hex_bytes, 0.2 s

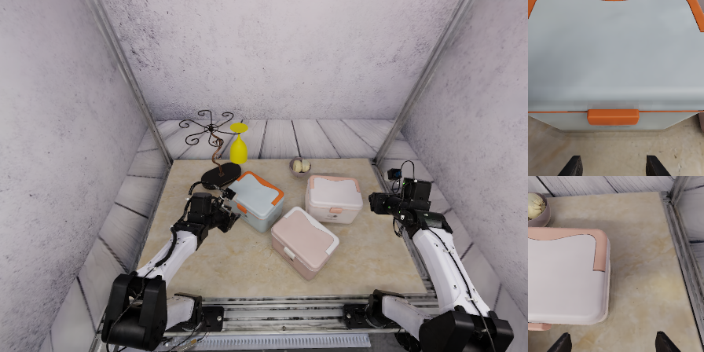R 420 655 457, 4 65 76, 100 0 -5, 62. L -114 749 452, 51 60 61, 78 -2 -63, 44. Camera 900, 1 76 65, 100 -1 0

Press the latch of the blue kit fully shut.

8008008008008008005188A282B6277E87EA7FB466
